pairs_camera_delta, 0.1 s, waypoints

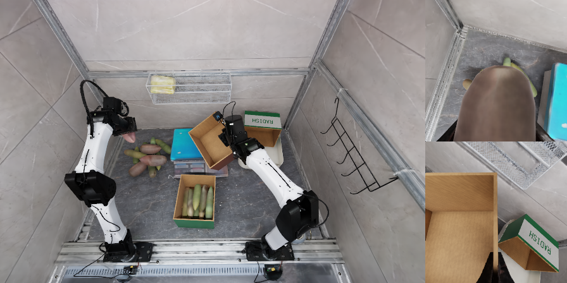R 72 -61 814, -11 -38 92, 80 -59 -15, 4. L -420 -63 880, -11 9 99, 96 -24 13, 61. Camera 913, -2 -63 -78

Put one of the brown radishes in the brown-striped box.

R: position x=-31 y=-15 z=+10 rotation rx=-4.3 ry=-2.2 rz=+15.5 grip=-4 | L: position x=+0 y=+0 z=+0 rotation rx=+0.0 ry=-0.4 rz=-0.4 grip=-40
